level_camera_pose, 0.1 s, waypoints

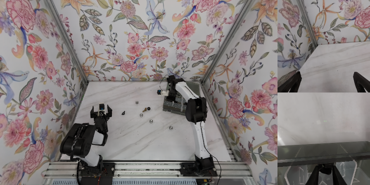R 257 849 629, -2 99 13, 28 -12 95, 24. L -272 747 488, -29 5 96, 94 23 27, 95. Camera 890, 0 77 64, 100 0 0
R564712407498599513528488595024 L432687372471505596594523527095

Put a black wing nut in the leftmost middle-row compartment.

R564702407498599514528487595024
